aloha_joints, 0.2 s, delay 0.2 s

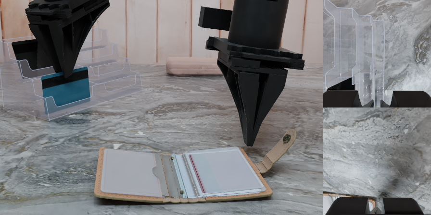R joints 26 105 68 -52 -7 20, 240 -146 26, -3 13 -99, 10 -99 -13, 0. L joints -28 125 107 -54 4 7, 400 86 64, 24 -20 -95, -59 -81 2, 12. Camera -190 -52 187, 96 0 -29, 0 -100 0
[-0.486, 2.189, 1.866, -0.942, 0.066, 0.126, 0.16, 0.461, 1.832, 1.191, -0.901, -0.127, 0.357, 0.00]

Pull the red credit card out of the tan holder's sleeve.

[-0.690, 2.110, 1.840, -0.950, -0.098, -0.092, 0.09, 0.461, 1.832, 1.191, -0.901, -0.127, 0.357, 0.00]
